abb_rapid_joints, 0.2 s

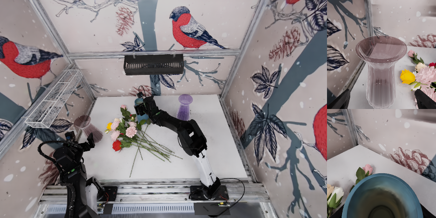R joints 39 126 98 9 1 -1, 502 102 182, 73 59 -34, 62 -78 0, 76. L joints 38 35 12 12 27 5, 262 409 181, 96 18 -19, 18 -98 0, 93. Camera -120 -74 871, 64 1 -77, -1 -100 -2
T_ROB_R: MoveAbsJ [39.2,125.7,97.6,8.6,1.2,-0.8], vmax, fine, tool0;
T_ROB_R: g_MoveTo 75.8;
T_ROB_L: MoveAbsJ [37.9,35.5,11.6,12.1,26.8,5.4], vmax, fine, tool0;
T_ROB_L: g_MoveTo 93.5;

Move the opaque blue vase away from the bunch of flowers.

T_ROB_R: MoveAbsJ [39.2,124.2,99.6,7.9,1.2,-0.7], vmax, fine, tool0;
T_ROB_R: g_MoveTo 62.3;
T_ROB_L: g_MoveTo 93.9;
